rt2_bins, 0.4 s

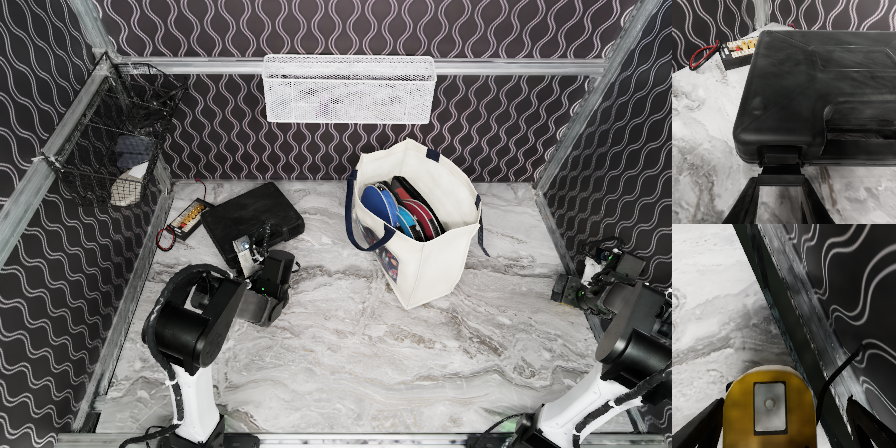R 344 -535 27, 49 -23 -84, -40 -92 1, 88. L 415 281 46, 74 52 -44, 57 -82 -1, 30. Camera -119 61 888, 62 -1 -78, 0 -100 1

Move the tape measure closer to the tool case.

0 127 129 128 129 130 129 145 120 126 102 144 131 124 193
